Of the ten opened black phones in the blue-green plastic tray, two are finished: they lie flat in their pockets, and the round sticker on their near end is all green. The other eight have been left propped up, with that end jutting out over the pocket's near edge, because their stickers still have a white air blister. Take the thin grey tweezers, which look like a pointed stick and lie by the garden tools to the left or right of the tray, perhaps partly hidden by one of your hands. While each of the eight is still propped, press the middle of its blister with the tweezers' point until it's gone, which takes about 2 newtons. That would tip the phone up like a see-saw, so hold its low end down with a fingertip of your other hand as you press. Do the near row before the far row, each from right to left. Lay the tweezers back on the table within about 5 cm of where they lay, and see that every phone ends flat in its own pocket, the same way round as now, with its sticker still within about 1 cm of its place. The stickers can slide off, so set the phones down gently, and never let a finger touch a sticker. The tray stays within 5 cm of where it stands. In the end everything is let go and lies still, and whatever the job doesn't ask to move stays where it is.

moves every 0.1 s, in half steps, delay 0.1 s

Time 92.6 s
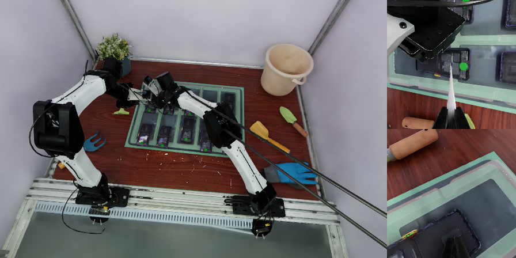C562 R452710412445570546560494580000 L438692391535590526493530405008

R496438502506500506500 L495522492492500503493
R496436502508500505500 L495524492492500503493
R496438502506500506500 L495522492492500503493
R496440502506500506500 L495520492494500502493
R496440502506500506500 L496518494494500502493
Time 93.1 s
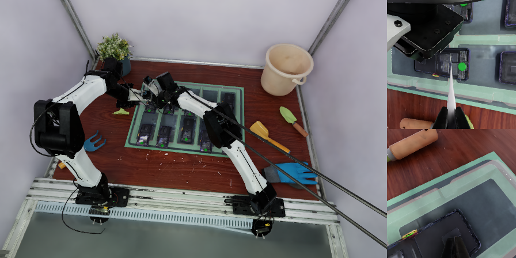C562 R452710412445570546560494580000 L438692391535590525493529405008

R496440502506500506500 L496518494494500502493
R496438502506500506500 L496518494494500502493
R496440502506500506500 L495518492494500502493
R496440502506500506500 L496514494
R496444504508500505500 L496510494
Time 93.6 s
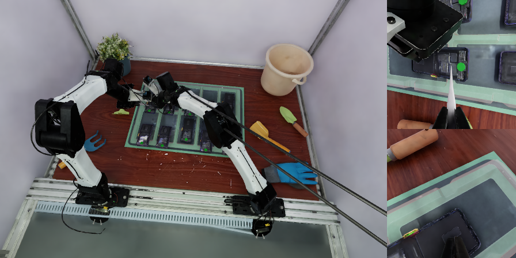C562 R452709412445570546560494580000 L438694391535591524493528404008

R494456506506500506500 L498508494
R496478504 L498506494
R498498504 L498506496
R500506502 L498504496
